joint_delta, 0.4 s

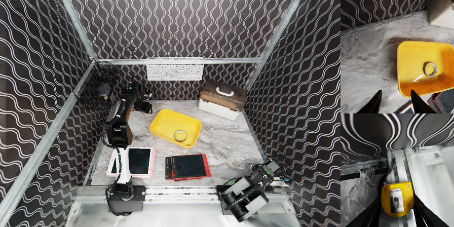R joints -59 48 11 -24 23 34, 37 -497 21, -12 -58 -81, -98 17 3, 58. L joints -4 126 128 -77 18 18, 473 220 180, 21 -32 -92, -44 -88 20, 60. Camera -133 59 897, 63 0 -77, 0 -100 -1

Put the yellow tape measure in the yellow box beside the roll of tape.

R713423652226536585459 L500500500500500500501
